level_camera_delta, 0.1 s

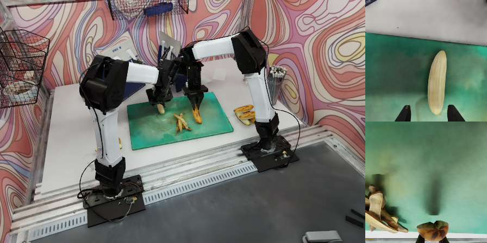R 54 634 793, 7 96 -27, 97 0 25, 15. L -116 617 822, -19 81 55, 93 -3 36, 39. Camera 709, -1 67 74, 100 1 0

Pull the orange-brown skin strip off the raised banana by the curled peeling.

R499517486491501497498 L474490459498476498501
